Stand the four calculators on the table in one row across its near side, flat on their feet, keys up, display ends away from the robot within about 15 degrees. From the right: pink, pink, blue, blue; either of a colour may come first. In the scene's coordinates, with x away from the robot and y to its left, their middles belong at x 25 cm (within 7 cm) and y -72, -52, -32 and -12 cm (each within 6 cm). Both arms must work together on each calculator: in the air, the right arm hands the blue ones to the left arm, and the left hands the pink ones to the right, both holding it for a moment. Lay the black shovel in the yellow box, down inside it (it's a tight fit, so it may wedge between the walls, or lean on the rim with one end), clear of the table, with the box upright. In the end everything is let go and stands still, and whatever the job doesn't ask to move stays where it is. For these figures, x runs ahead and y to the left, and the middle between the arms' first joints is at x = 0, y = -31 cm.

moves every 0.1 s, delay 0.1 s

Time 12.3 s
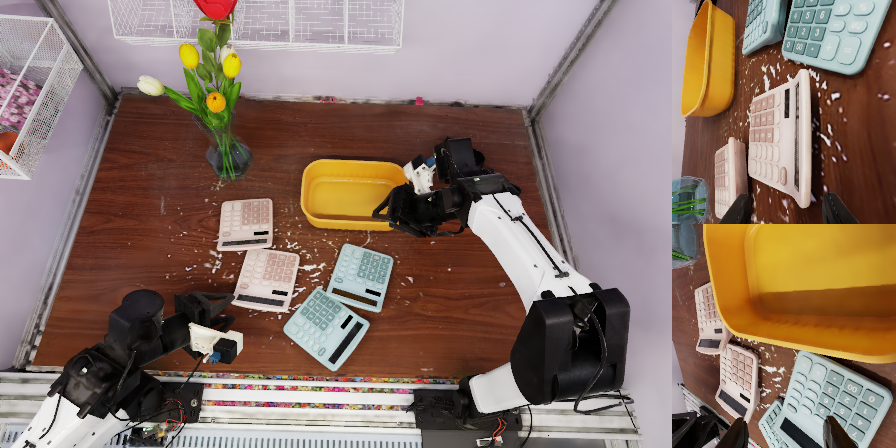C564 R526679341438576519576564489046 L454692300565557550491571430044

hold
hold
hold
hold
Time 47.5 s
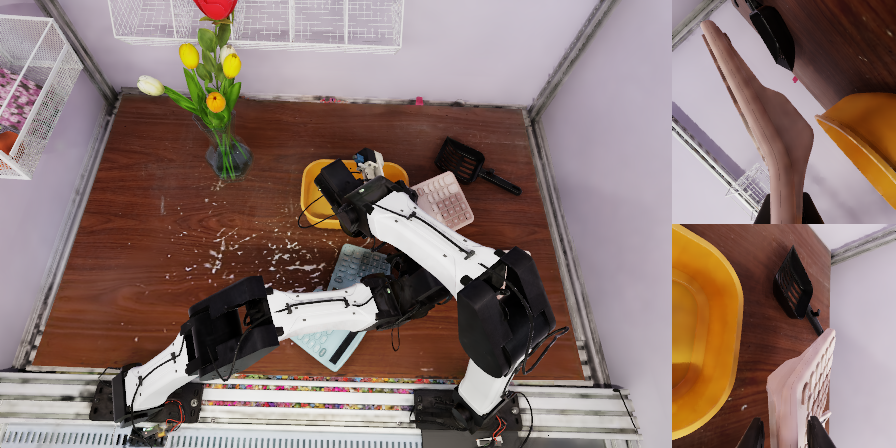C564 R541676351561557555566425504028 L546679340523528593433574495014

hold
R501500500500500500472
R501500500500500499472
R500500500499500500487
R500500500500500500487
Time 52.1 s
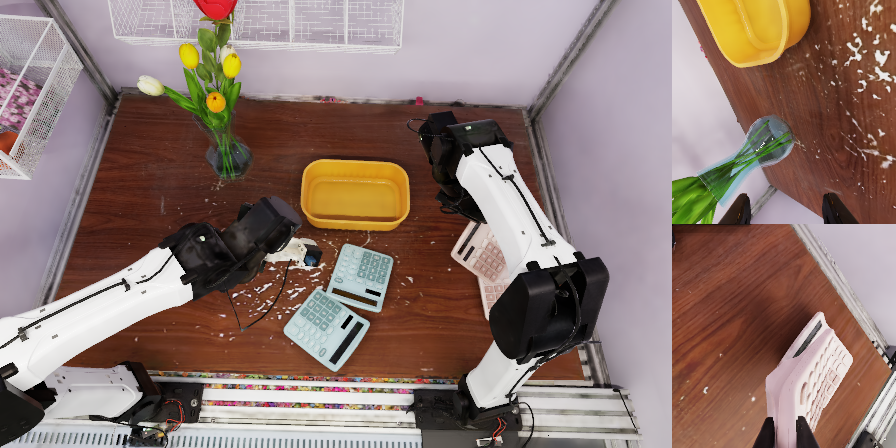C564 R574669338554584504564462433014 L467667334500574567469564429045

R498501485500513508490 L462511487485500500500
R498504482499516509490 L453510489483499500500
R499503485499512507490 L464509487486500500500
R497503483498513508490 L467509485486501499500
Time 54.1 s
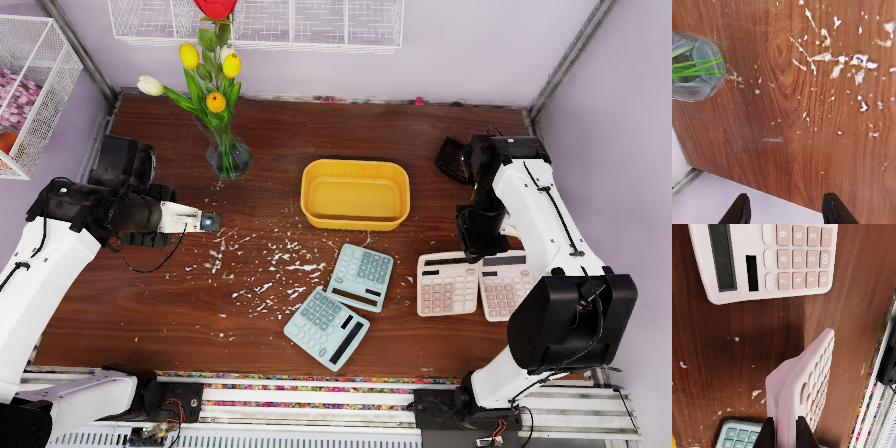C564 R568679319507596474504474403014 L426667334500592540489540409045

R490514487486507505490 L501501496
R492518488485505504490 L500501498
R494519488484503503490
R494518488485503503490
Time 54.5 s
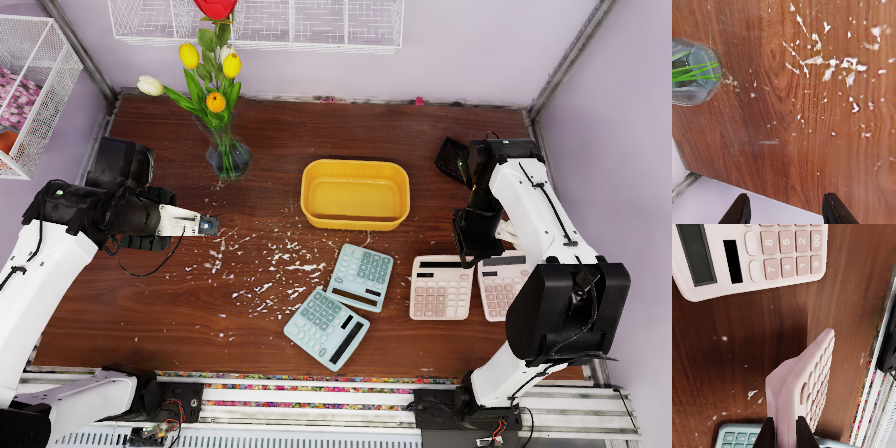C564 R566682318503595468499468405014 L427667333501592539488539408045

R494517490485502503490
R494517490485503503490
R494518490485503503490
R494517490486503503490
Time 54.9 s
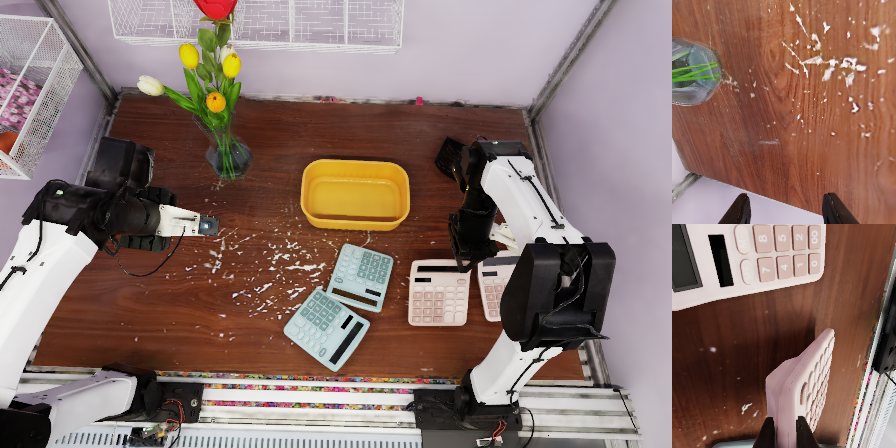C564 R566688318502591460499460408014 L427667333501592539488538408045

R494519492486502503490
R494521493487502503490
R494523496488502503490
R494522499490502503490
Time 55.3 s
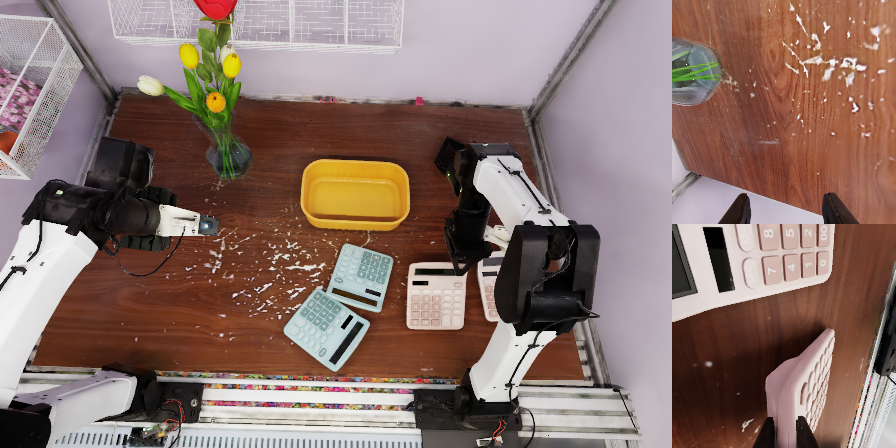C564 R566693318502588453499453412014 L427667333501592539488538408045

R495520502493502503490
R495520505495502503490
R494520508498502503490
R494520510499502503490
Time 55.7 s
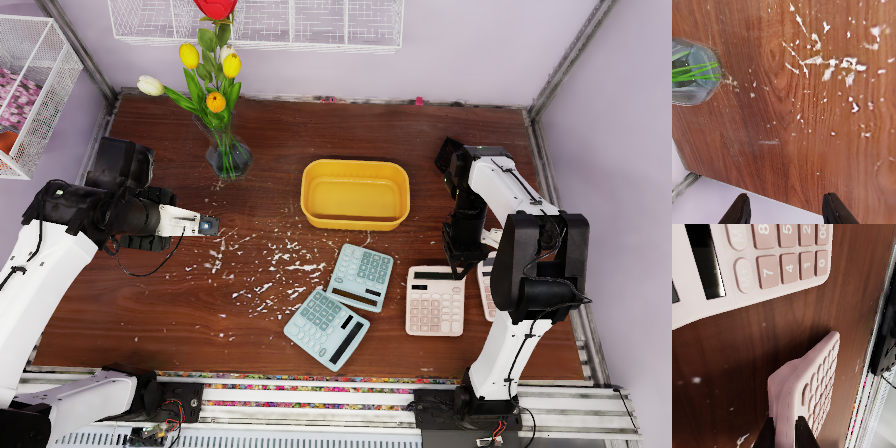C564 R566697316501585447498447415014 L427667333501592539488538408045

R494521511500502503490
R494521512500502503490
R494523513501502503490
R494525514502502503490
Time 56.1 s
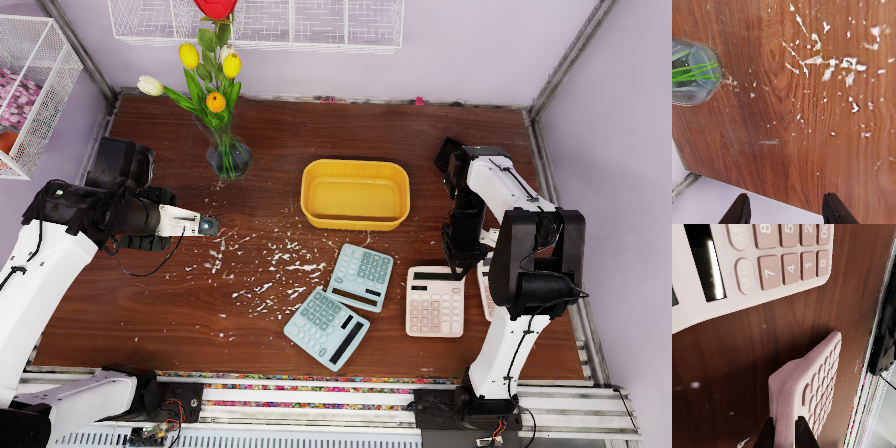C564 R566698316501583445498445417014 L427667333501592539488538408045

R494525514502502503490
R494524514503502503490
R494523514503502503490
R494521514504502503533
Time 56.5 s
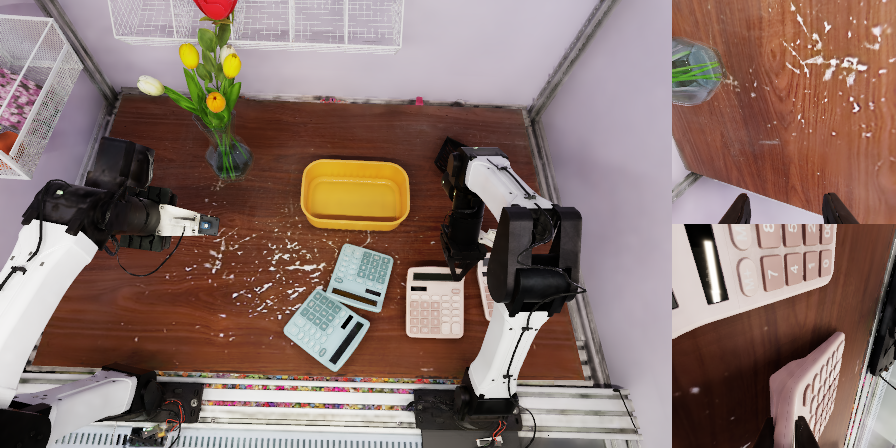C564 R566699316501582443498443418014 L426667333501592539488539409045

R494521514504502503533
R494518511502502503524
R494510500497502503500
R495505496495501502500
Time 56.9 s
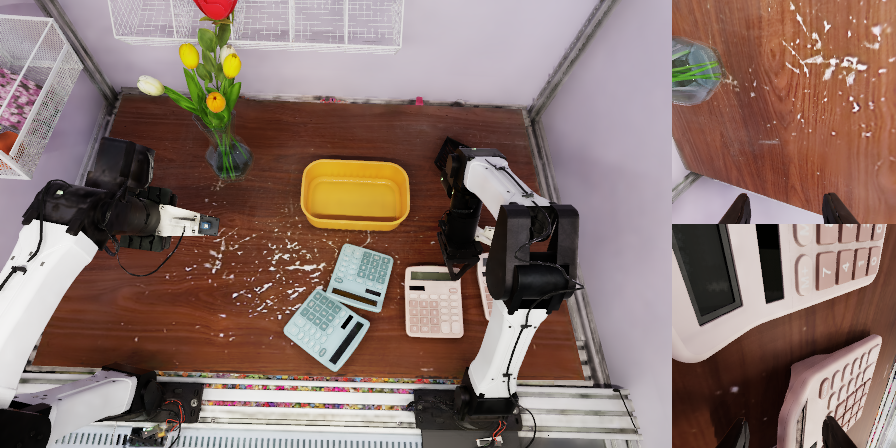C564 R566704321500586449498449414045 L426667333501592539488539408045

R497500495496501502500
R498497496
R499496497
R500496497
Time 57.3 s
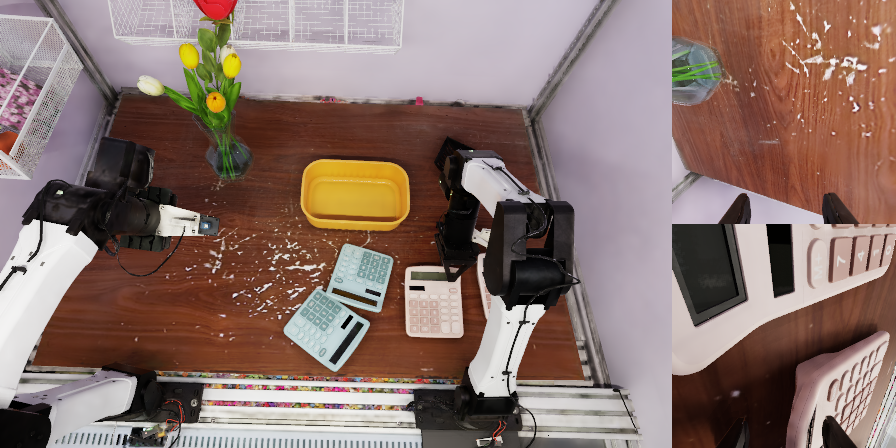C564 R565705321498585448498448415045 L426667333501592539488539408045

R501497497
R501498497
R501499498
hold
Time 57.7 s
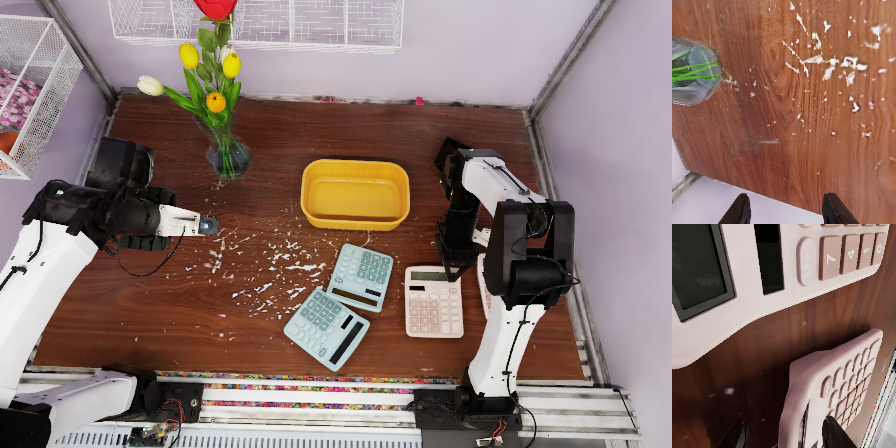C564 R565704320498584446498446416045 L426667333501592539488539408045

hold
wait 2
R500494505502499499500
R500487510504499499500
R498476515507495498500
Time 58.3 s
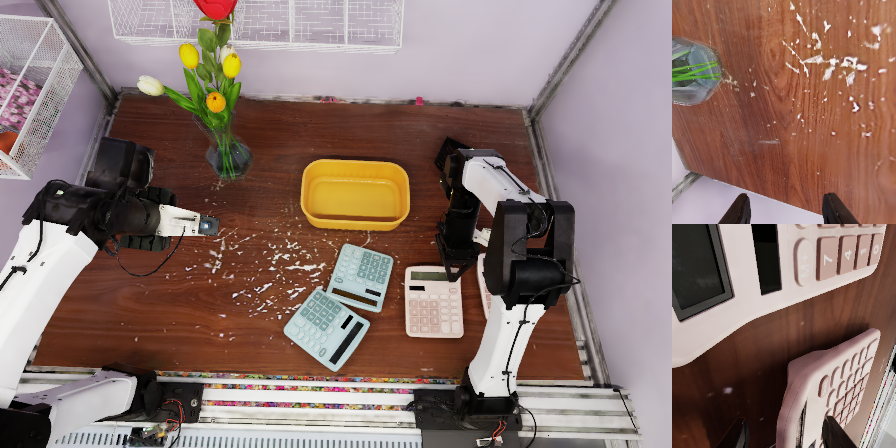C564 R565704321498585447499447415045 L426667333501592539488539408045

R497468516508491497500
R496469511508485496500
R494471505507479494500
R494474498504475493500
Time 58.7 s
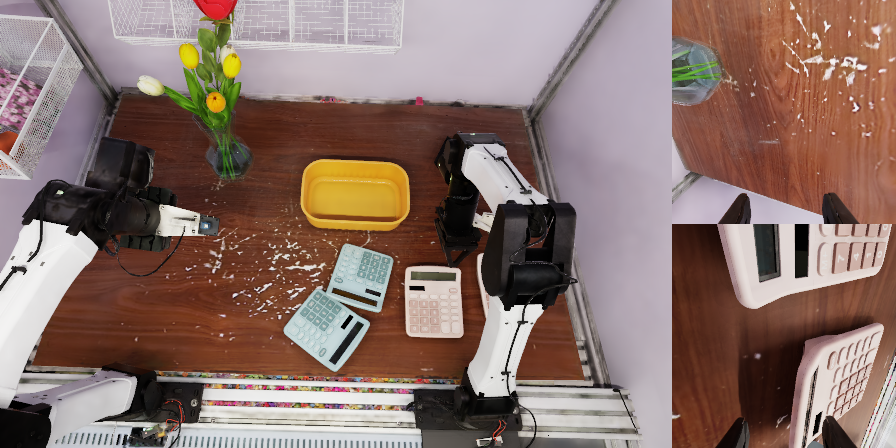C564 R564698327503588453504453412045 L426667333501592539488539408045

R494475497504474492500
R496475496504473491500
R496475494503473491500
R496476491502472490500
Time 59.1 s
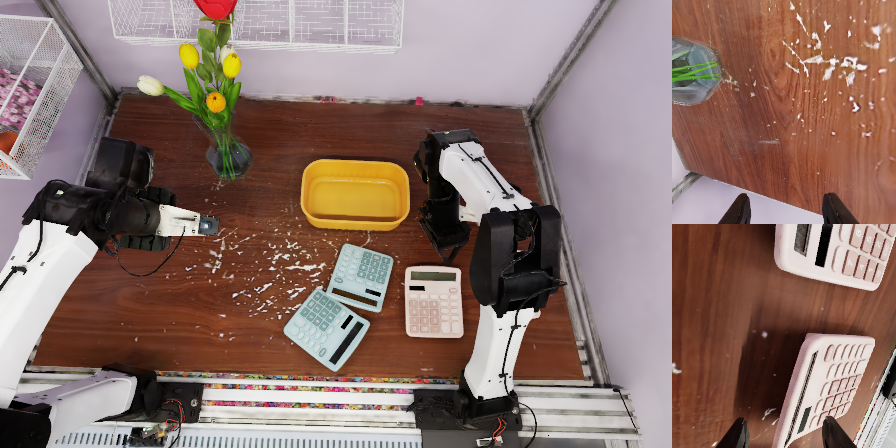C564 R559694328519589459524455414045 L426667333501592539488539408045

R496478488501472490500
R497481483500472489500
R498483479499473489500
R498484479499473488500
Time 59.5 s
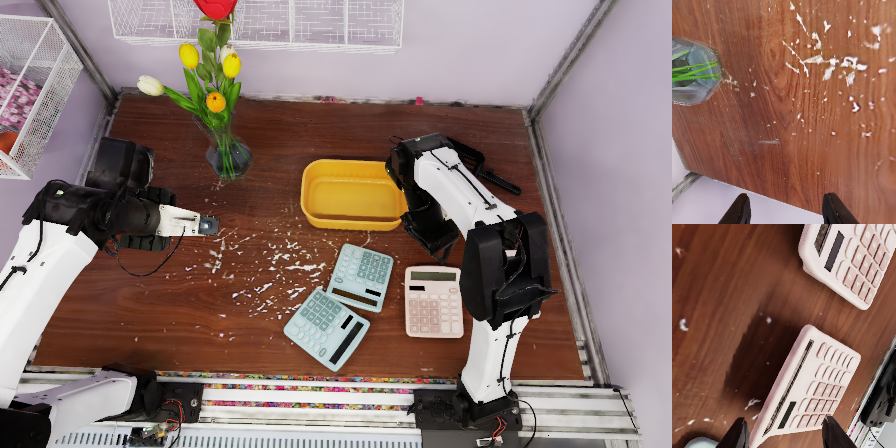C564 R555691325535588467544453423045 L426667333501592539488539408045

R498485482500473489500
R497487483500473489500
R497488484501473489500
R496489485501473489500
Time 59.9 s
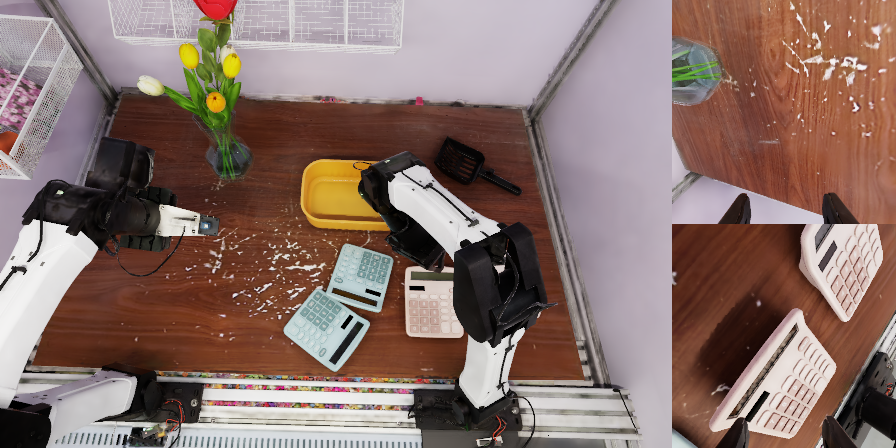C564 R551689319551582476558446439045 L426667333501592539488539408045

R496490485502473490500
R495492486502473491500
R494493487503473491500
R493494490503473492500
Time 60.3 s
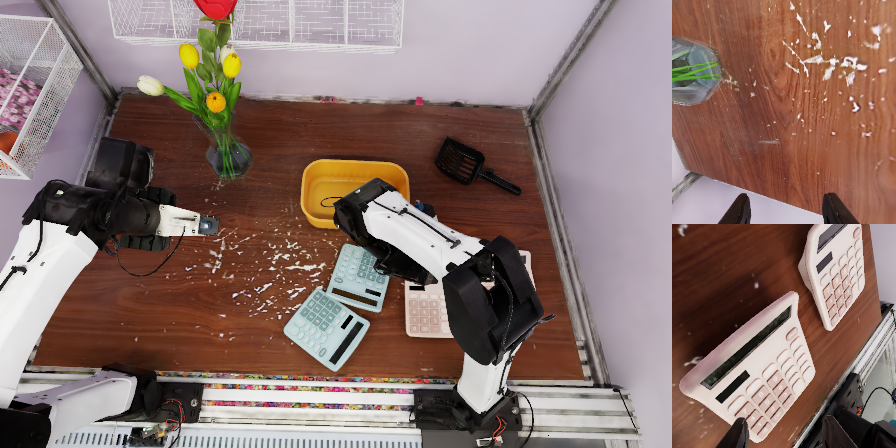C564 R548688312564576488567437460045 L426667333501592539488539408045

R492495491504473493500
R492496492504473493500
R491496492505473494500
R489497491504473494500
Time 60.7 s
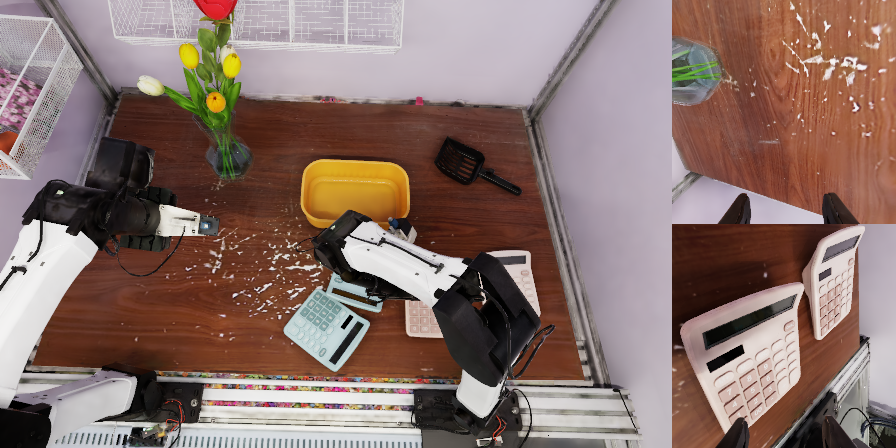C564 R545688307572569504569430481045 L426667333501592539488539408045

R489498491504473495500
R488498491504473495500
R489498491504473496500
R488498491504473496500
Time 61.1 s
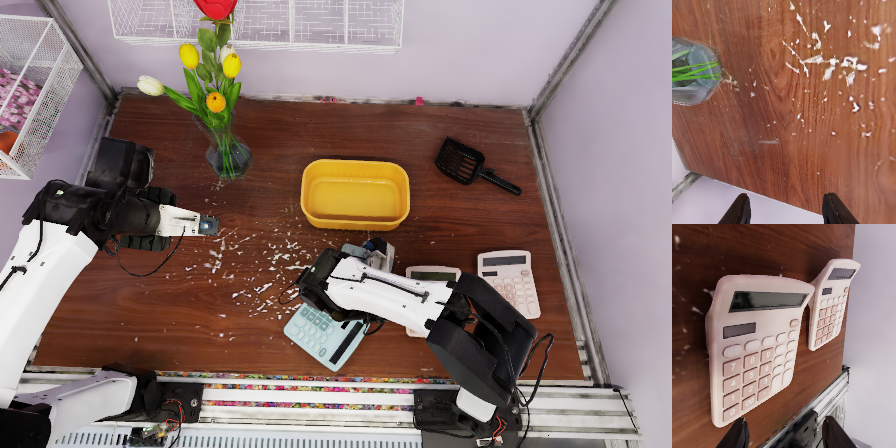C564 R542689301574564522565424502045 L426667333501592539488539408045

R488498491503473496500
R487498491503473496500
R486499491503473496500
R486500491503473496500
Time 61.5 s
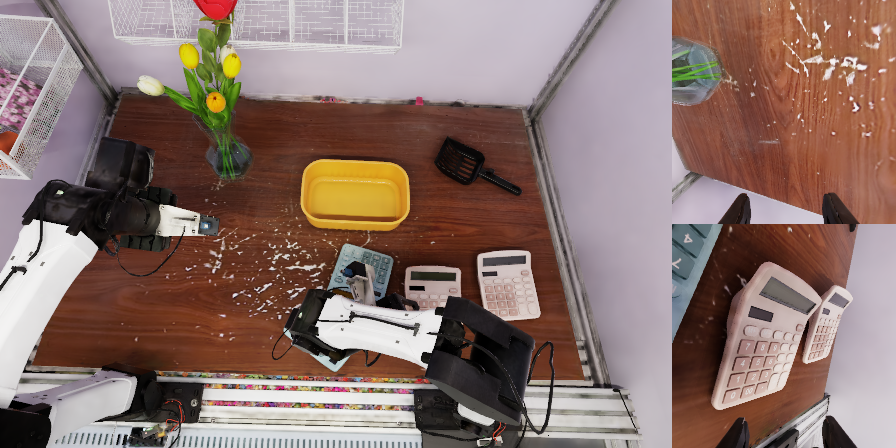C564 R538689296570558540555419520045 L426667333501592539488539408045

R485500491502473496500
R484500490502473496500
R484500489502473497500
R484501489502473497500
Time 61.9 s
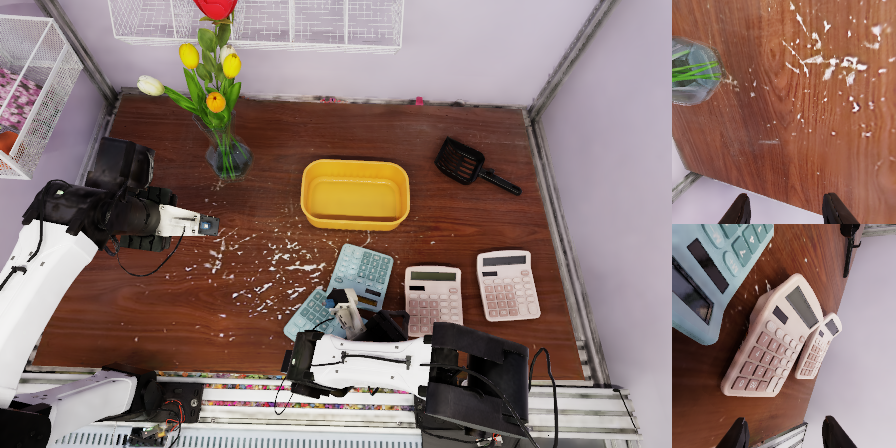C564 R534690291562554557540416535045 L426667333501592539488539408045

R484501489501474497500
R482502489501474497500
R481502488501473496500
R481503487501473496500
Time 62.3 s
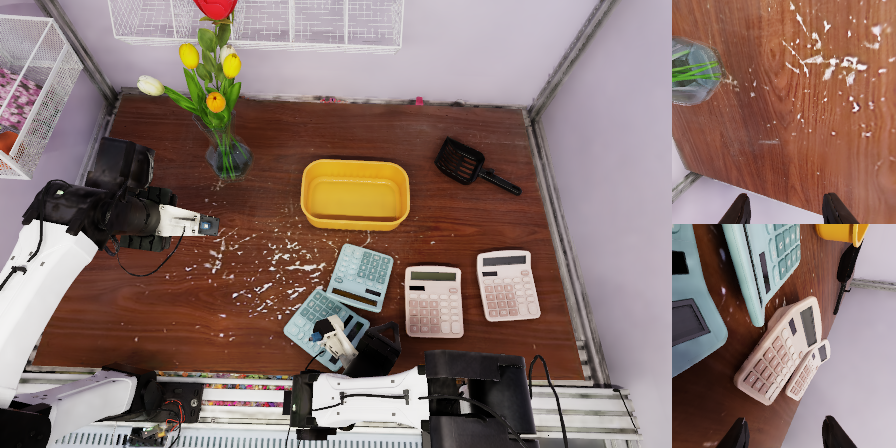C564 R529691287549551571523414546045 L426667333501592539488539408045

R480504487501473496500
R480504486501473496500
R480505485500473495500
R479505484500472495500
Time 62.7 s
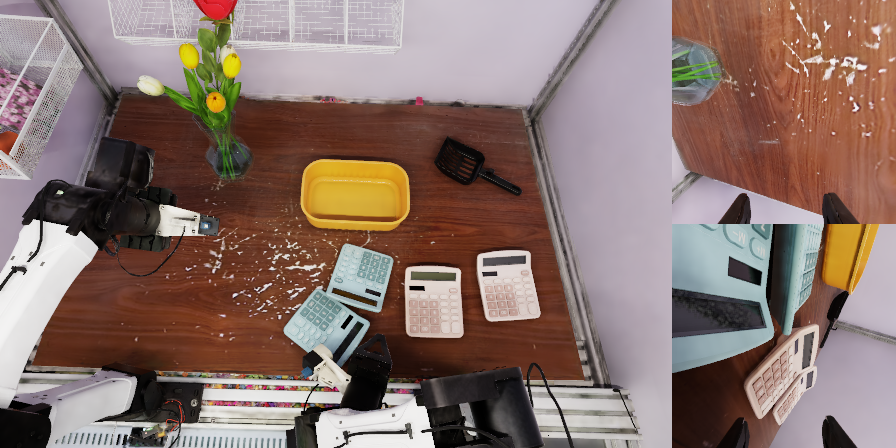C564 R524692281533549581502414551045 L426667333501592539488539408045

R478506484500473495500
R477506484500472495500
R476506483500472495500
R477505483501473496500
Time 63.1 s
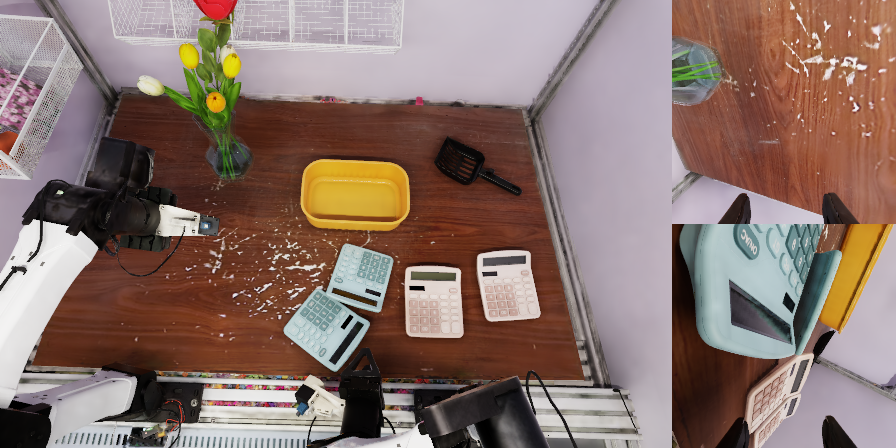C564 R518694276515549586480416551045 L426667333501592539488539408045

R477504483501475497500
R480502487501480499500
R483501489501483500500
R485499490501485501500
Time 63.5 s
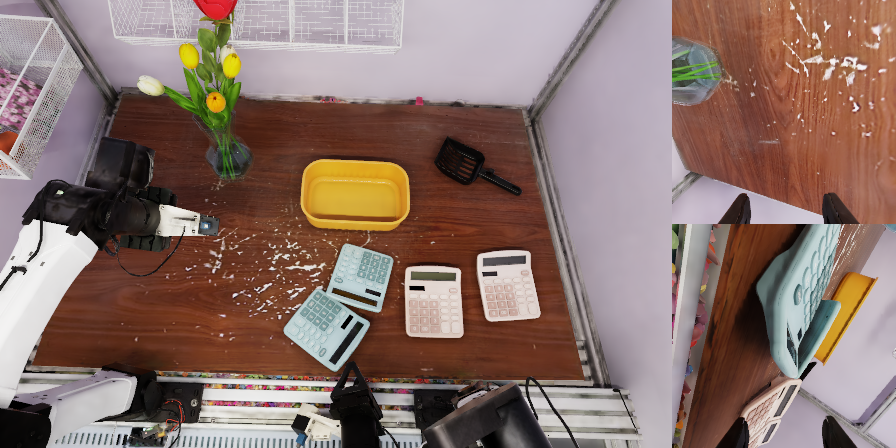C564 R513696271500549587463419545045 L426667333501592539488539408045

R487499491501486502500
R488498491501487502500
R490497494500490503500
R490497493500491504500
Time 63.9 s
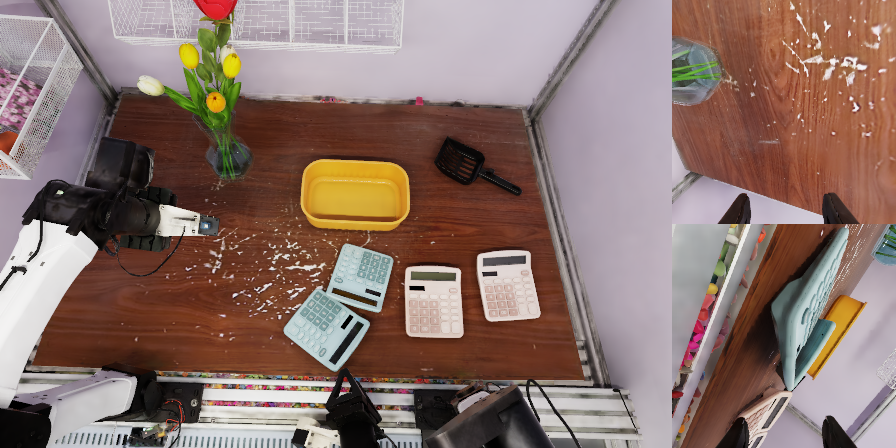C564 R511697268493549587454421541045 L426667333501592539488539408045

R490497493500491504500
R491497493501491504500
R492497495501493505500
R494496497501495506500
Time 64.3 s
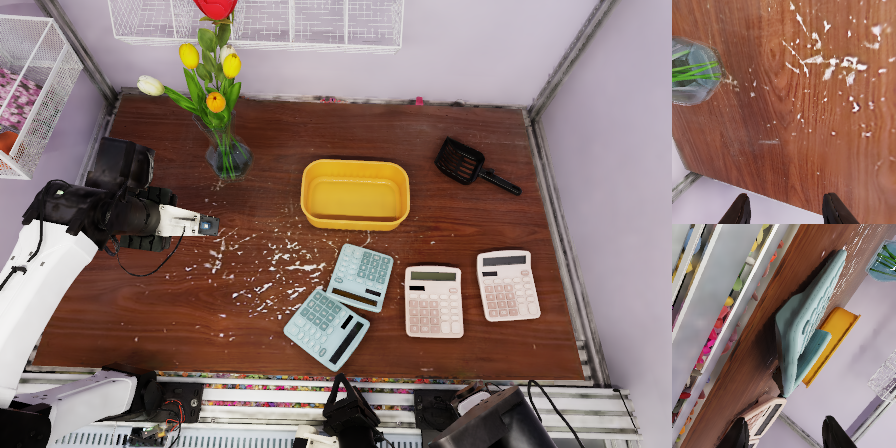C564 R509697266489549586449422538045 L426667333501592539488539408045

R495496499500496506500
R495496499500496506500
R495496499500497506500
R495496499500497507500
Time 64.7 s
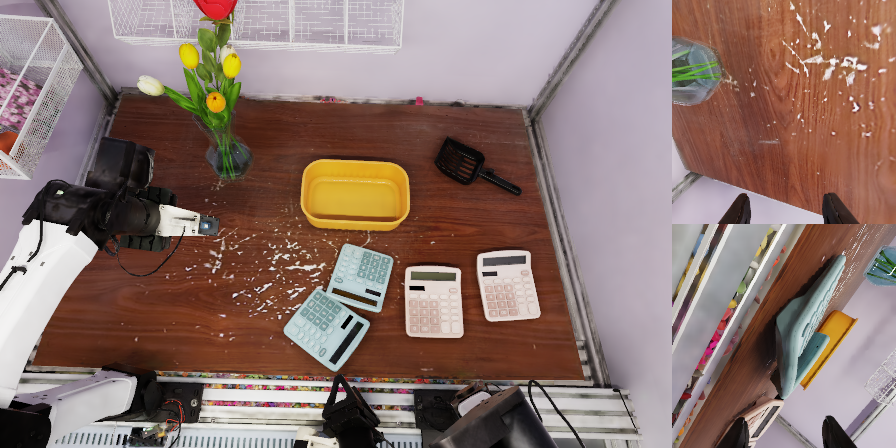C564 R509697266487549586448423537045 L426667333501592539488539408045

R496496499500498506500
R497497499500498504500
R498499499
hold
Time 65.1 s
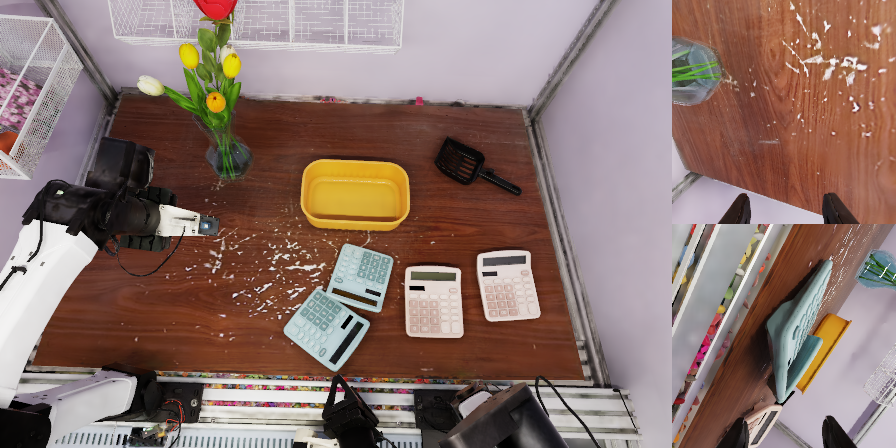C564 R508696266483548586452420535045 L426667333501592539488539408045

hold
hold
hold
R499505505
R498509510
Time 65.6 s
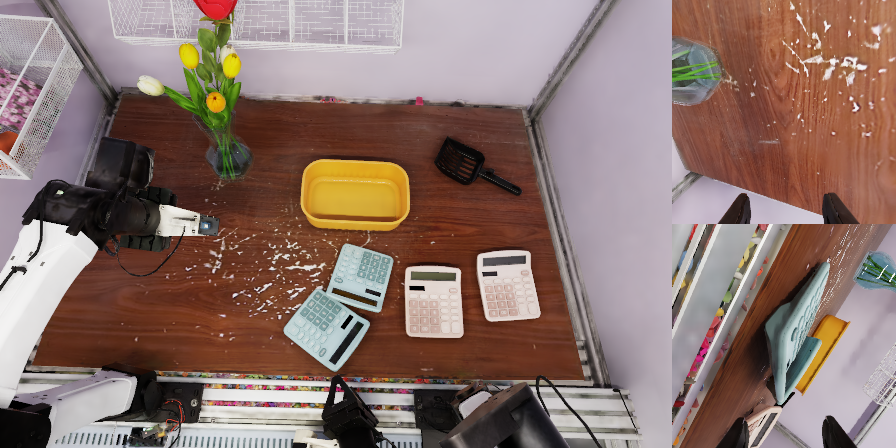C564 R508696266482548586452420535045 L426667333501592539488539408045

R496514515
R494515518
R493511512
R491509510
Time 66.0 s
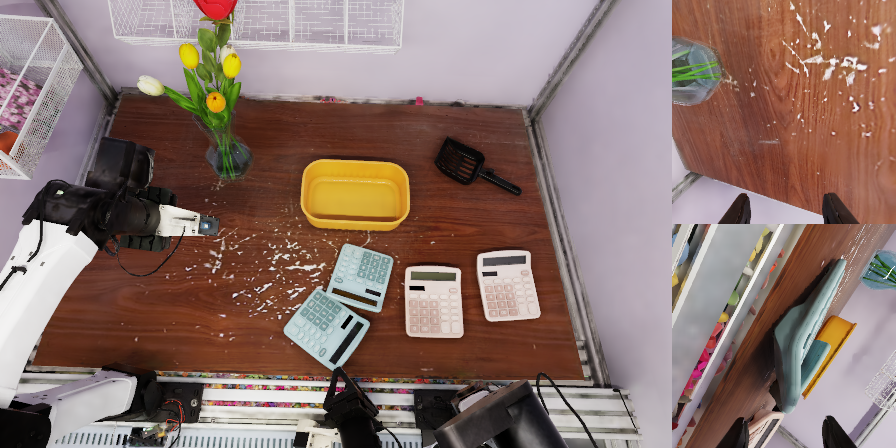C564 R508700270483548586450420535045 L426667333501592539488539408045

R490507510
R492506510
R493505509
R492504507
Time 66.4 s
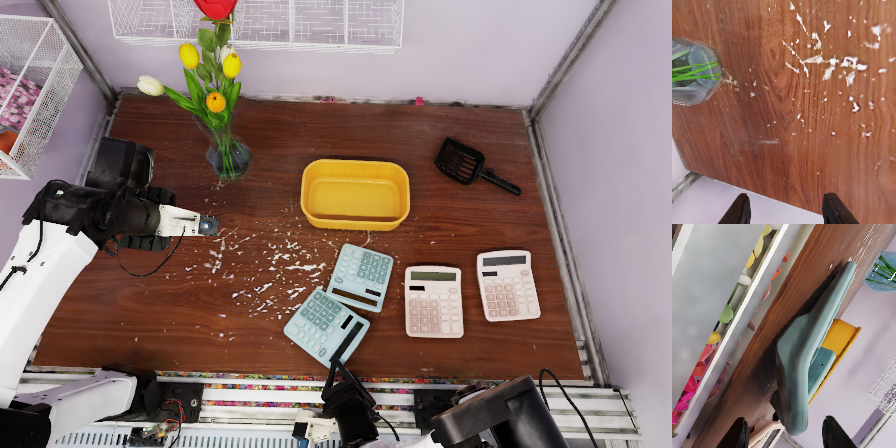C564 R507703274483548586450420535045 L426667333501592539488539408045

R493504508
R494504508
R494504508
R494504508
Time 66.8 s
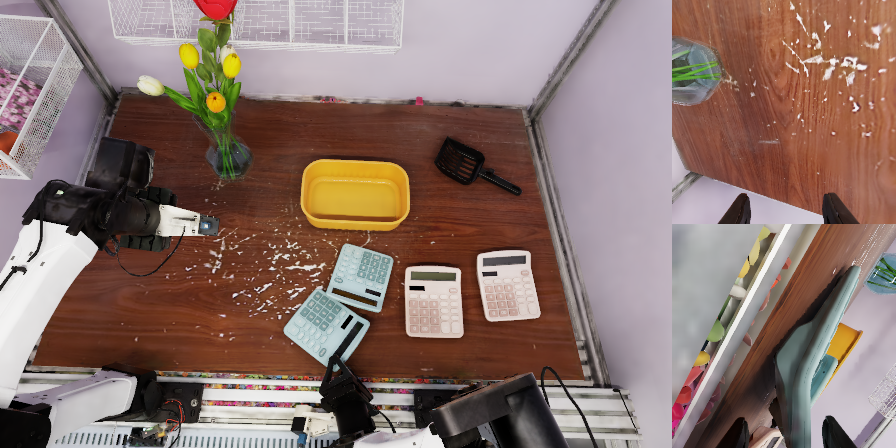C564 R506704276482548586450421535045 L426667333501592539488539408045

R494502506
R495501503
R495500501
R497499502
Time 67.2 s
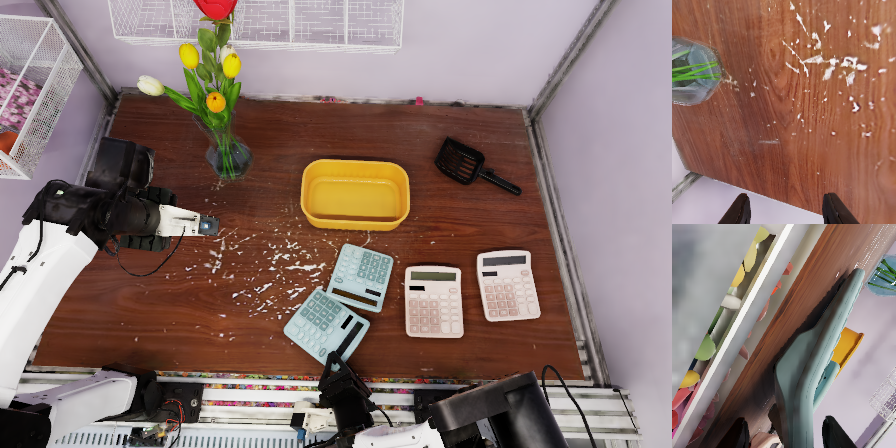C564 R506705277482548586450421534045 L426667333501592539488539408045

R498499502
R498499502
R498500502
hold
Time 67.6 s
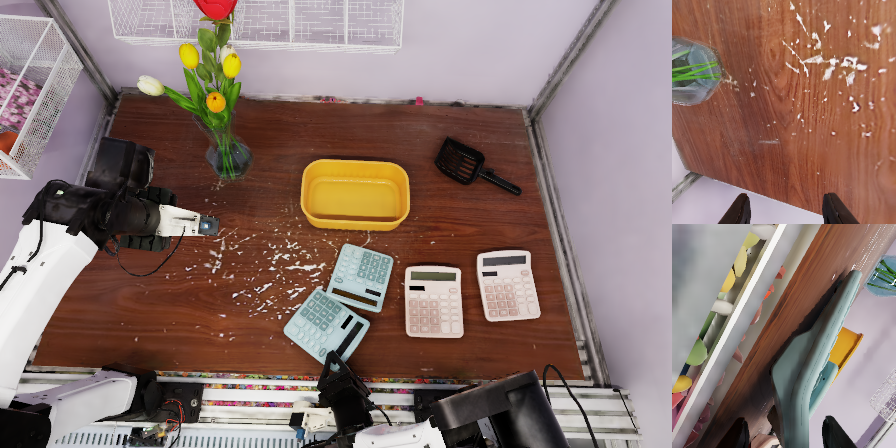C564 R505705278482548586451420535045 L426667333501592539488539408045

R499500500500500501493
R500500500500500500493
R500500500500500500489
R501500500500500500493
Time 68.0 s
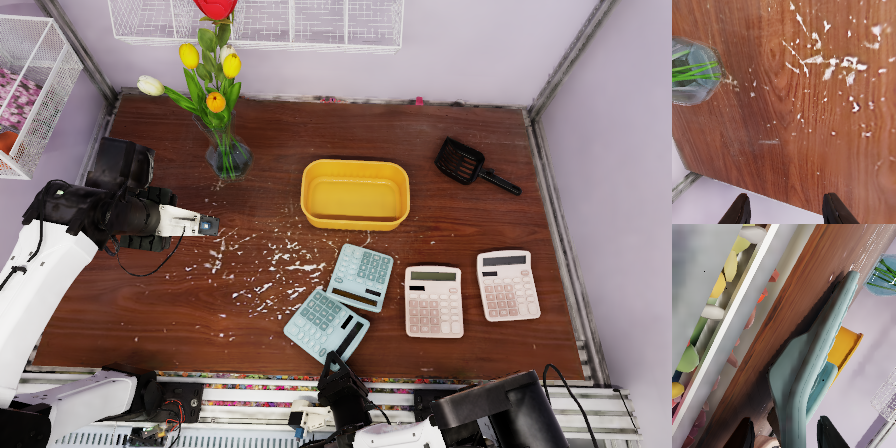C564 R505705278481548586452420535037 L426667333501592539488539408045

hold
hold
hold
hold
R500500500500500500488
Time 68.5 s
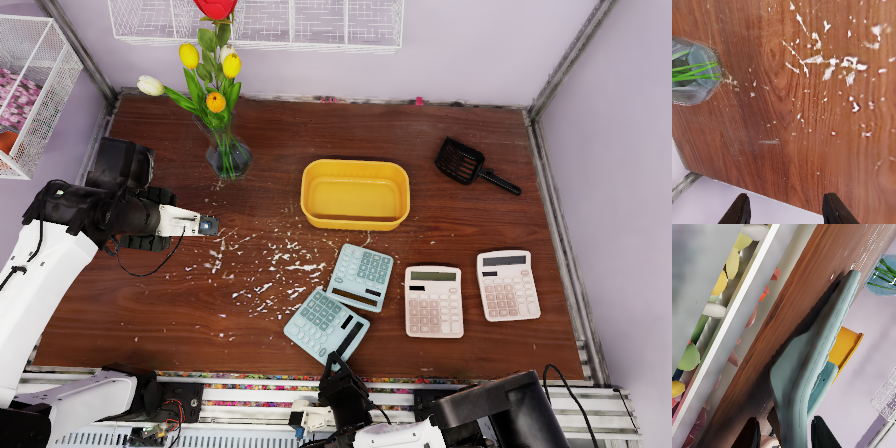C564 R505705278482548586451420535032 L426667333501592539488539408045

R500500500500500500488
R500500500500500500473
R500501500500500500479
R501503499499500499485
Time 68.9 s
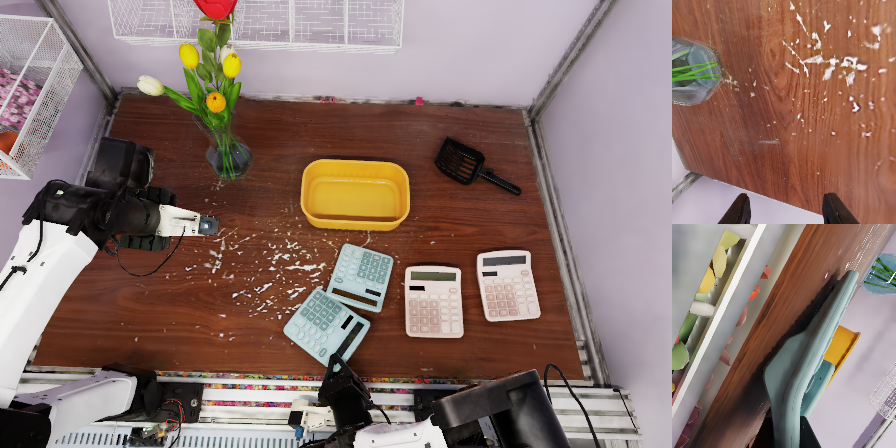C564 R505705278481547586452419534015 L426667333501592539488539408045

R500502499499500499486
R500502499499500499486
R500502499
R500502499
R500502499
R500502499
R500502499
R500502499
R500502499
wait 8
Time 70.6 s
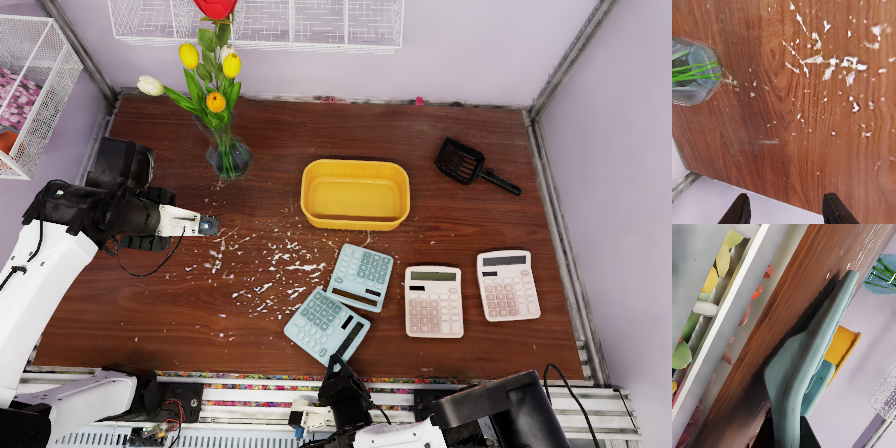C564 R505705278481547586451419534015 L426667333501592539488539408045

hold
R498498497 L502500500
R496495494 L504499499500499499500
R494490491 L507499498500498498500
R493485490500501502490 L511498497500498496500
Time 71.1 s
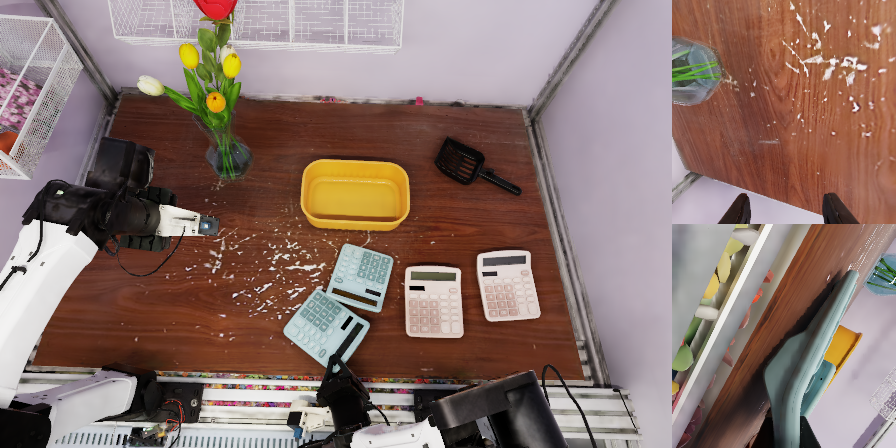C564 R504704277483549586451421535015 L426667333501592539489539408045

R492479489501501503490 L513497496500497496500
R493473490502501503490 L514496495500497495500
R494467494503503505490 L515495494500497495500
R495463497503504506490 L514494493500496494500
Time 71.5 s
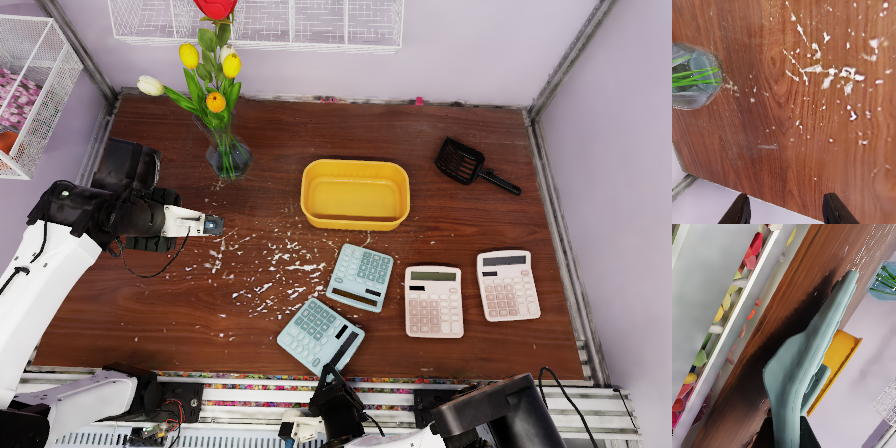C564 R501702273483553583451422540015 L429667332502592538491539408045

R496459500502505508490 L515493493501496494500
R496456501502506510490 L515492493501496494500
R496454503501507512490 L516491493502496494500
R496454503500509514490 L515491493501496494500
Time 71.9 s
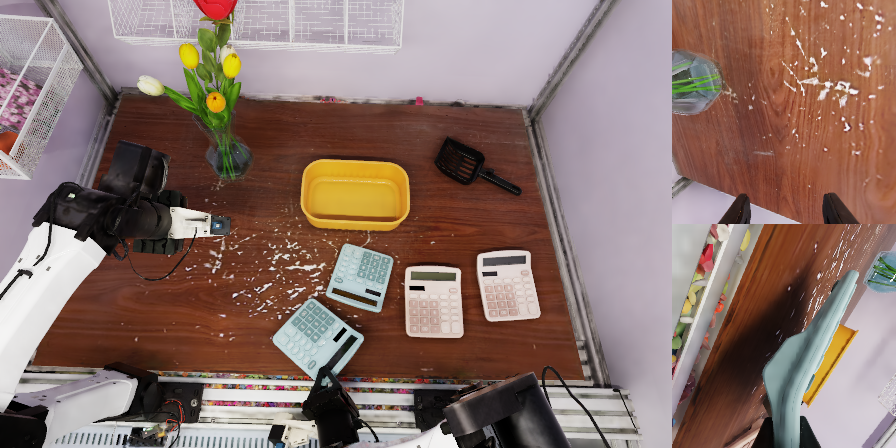C564 R499694271486555582457422545015 L433667331504592538495538408045

R497455505499511515490 L514491494501496494500
R498455506498512516490 L514491494501496494500
R501454508497514518490 L515490494502497493500
R503453510496516519490 L515489494502497493500
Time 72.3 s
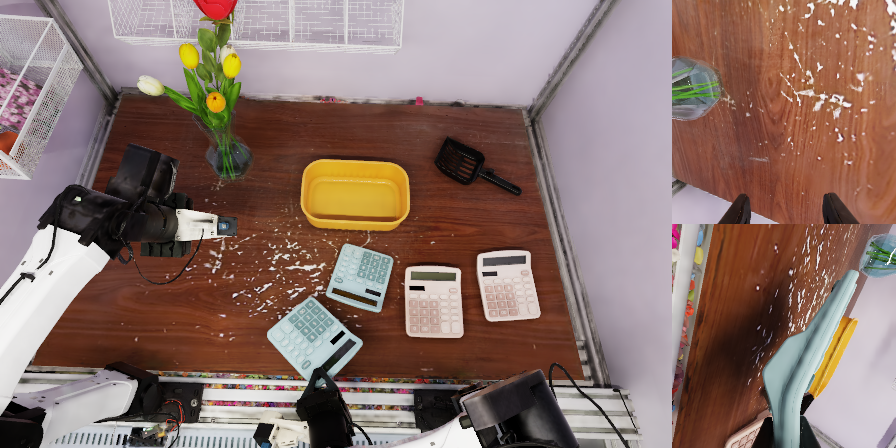C564 R497686269488559580471421554015 L436666329506592538498538408045

R507454513495518519490 L515488494502496493500
R510456514495520519490 L516489494502496493500
R516461517494521518490 L516489494502497493500
R520464518494521517490 L515488495502496493500
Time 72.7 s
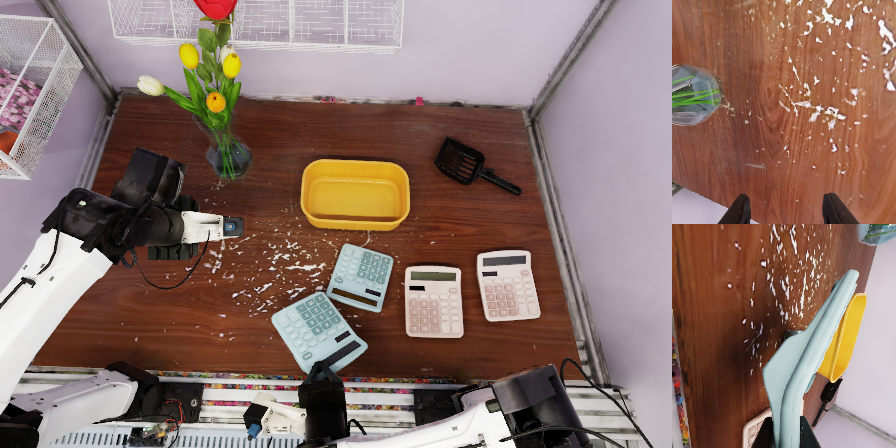C564 R498677271494565576494424565015 L440666328509592538502538408045

R523467519494521517490 L515488495502496493500
R524468518494522517490 L516488495502496493500
R524470517493522517490 L516487495502497493500
R524472517493522517490 L515486495502496493500
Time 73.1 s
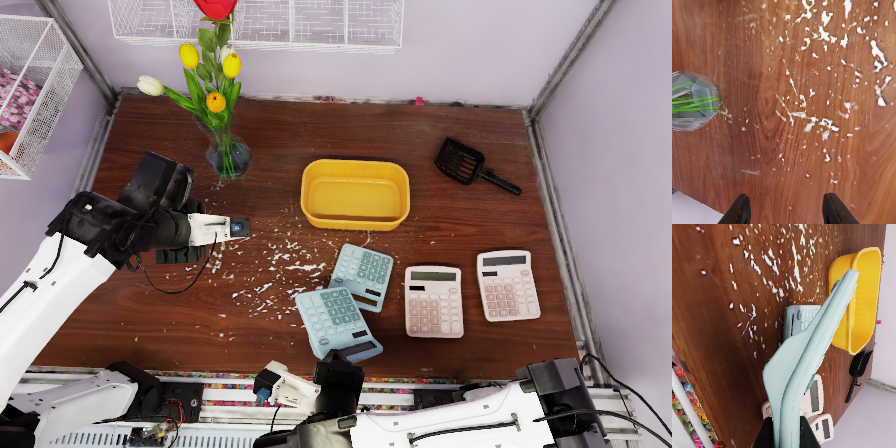C564 R504671275501573569519432571015 L443665326511592538506538408045

R524473517493522517490 L515486496503496493500
R524473517493522517490 L515485496503496493500
R523473517493522517490 L515485496503496493500
R523474516494522517490 L514485497503496493500
